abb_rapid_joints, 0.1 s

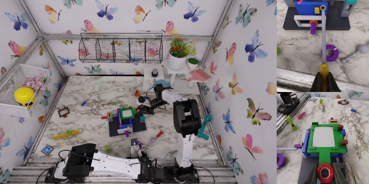R joints 12 116 83 -57 -59 -89, 336 -83 130, -17 85 -50, 98 20 -1, 24. L joints -93 125 95 -73 -42 -110, 95 -68 88, 69 12 -72, 20 -98 2, 14. Camera -125 -75 881, 63 -1 -77, 0 -100 1
T_ROB_R: MoveAbsJ [12.2,116.4,83.5,-56.8,-59.5,-89.0], vmax, fine, tool0;
T_ROB_R: g_MoveTo 24.1;
T_ROB_L: MoveAbsJ [-92.8,124.9,95.0,-72.8,-42.4,-110.4], vmax, fine, tool0;
T_ROB_L: g_MoveTo 14.0;

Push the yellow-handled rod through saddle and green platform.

T_ROB_R: MoveAbsJ [12.1,116.5,83.6,-56.7,-59.5,-89.2], vmax, fine, tool0;
T_ROB_R: g_MoveTo 0.0;
T_ROB_L: MoveAbsJ [-92.9,124.9,94.7,-73.1,-42.1,-110.3], vmax, fine, tool0;
T_ROB_L: g_MoveTo 0.0;
